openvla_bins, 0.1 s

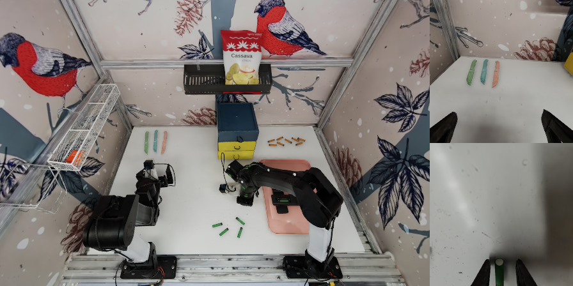R 134 264 901, 2 63 77, 26 -75 61, 30. L -260 113 897, -6 -64 77, 100 -7 2, 95. Camera 880, -1 -64 -77

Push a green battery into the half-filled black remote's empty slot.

128 128 128 128 128 128 82 128 128 128 128 128 128 253
